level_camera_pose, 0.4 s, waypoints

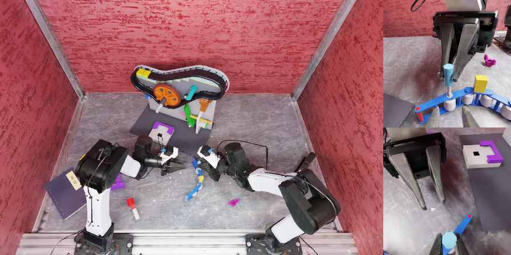R 63 875 422, -78 52 35, 42 1 91, 12. L -7 885 427, 99 16 -4, -4 -1 -100, 26. Camera 962, 2 82 57, 100 -3 0
R516719356422552535542501591012 L498721357599516496496499400026

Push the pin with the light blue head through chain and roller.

R516722355423554534542502591000 L498721357599516496496498400025
